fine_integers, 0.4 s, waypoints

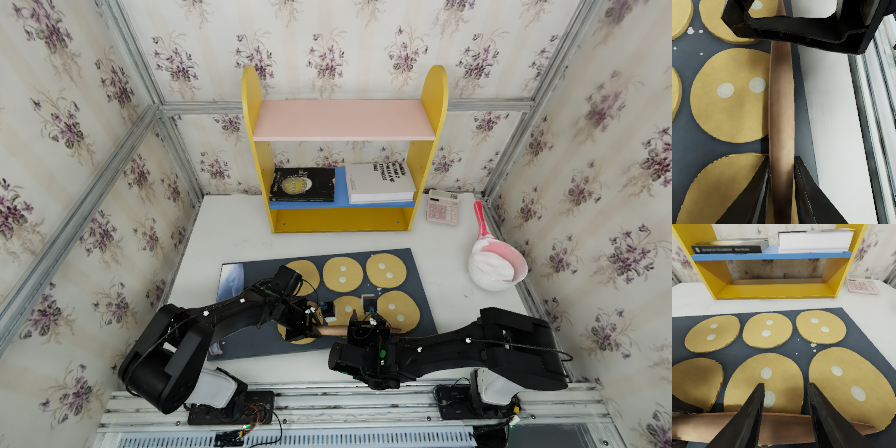R 200 -29 94, 92 3 -40, 2 -100 -2, 42. L 179 96 42, -4 -61 -79, -100 1 4, 22. Camera -149 57 874, 65 -2 -76, -2 -100 1
20014,-2879,9361,-26045,-76,-17033,4235,17888,9639,4241,18310,-18200,5869,2208

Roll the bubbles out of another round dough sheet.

19944,-3163,9638,-25985,-129,-17552,4173,18597,9119,4989,18165,-18286,6479,0
